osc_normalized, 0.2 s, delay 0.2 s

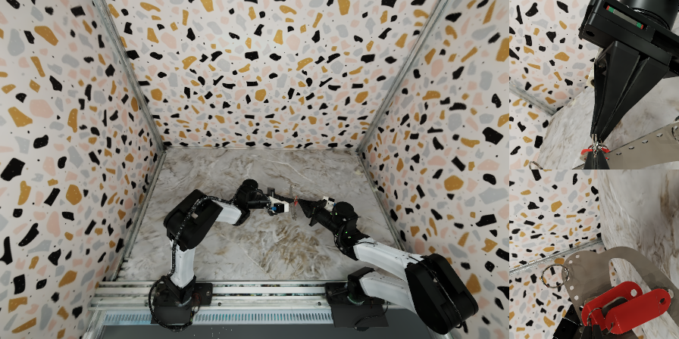R 297 -131 157, 75 63 -22, -34 9 -94, 2. L 295 -87 165, 9 -99 -8, -71 0 -70, 2. Camera -144 77 874, 64 -3 -76, -1 -100 3

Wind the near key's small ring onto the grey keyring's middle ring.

[0.000, 0.000, 0.000, 0.000, -0.003, -0.006, 1.00, -0.003, 0.000, 0.000, 0.004, 0.003, -0.002, 1.00]
